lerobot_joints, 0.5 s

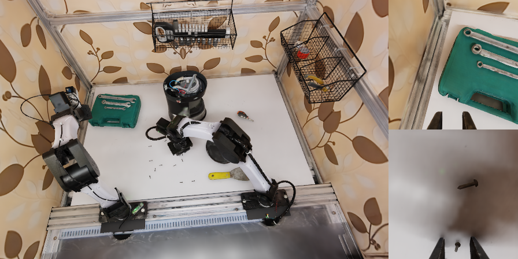R joints 53 130 100 -61 0 30, 254 45 13, 0 0 -100, 41 -91 0, 25. L joints 25 95 73 -25 11 11, 424 474 173, 69 13 -71, 18 -98 -1, 19. Camera -190 -1 956, 52 -2 -86, -8 -100 -2
{"right_j1.pos": 53.1, "right_j2.pos": 130.1, "right_j3.pos": 100.4, "right_j4.pos": -60.5, "right_j5.pos": 0.3, "right_j6.pos": 29.8, "right_grip.pos": 27, "left_j1.pos": 24.7, "left_j2.pos": 94.6, "left_j3.pos": 72.7, "left_j4.pos": -24.9, "left_j5.pos": 10.9, "left_j6.pos": 10.9, "left_grip.pos": 20}

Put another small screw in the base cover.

{"right_j1.pos": 53.2, "right_j2.pos": 130.0, "right_j3.pos": 100.2, "right_j4.pos": -60.4, "right_j5.pos": 0.4, "right_j6.pos": 30.1, "right_grip.pos": 0, "left_j1.pos": 24.7, "left_j2.pos": 94.6, "left_j3.pos": 72.7, "left_j4.pos": -24.9, "left_j5.pos": 10.9, "left_j6.pos": 10.9, "left_grip.pos": 20}
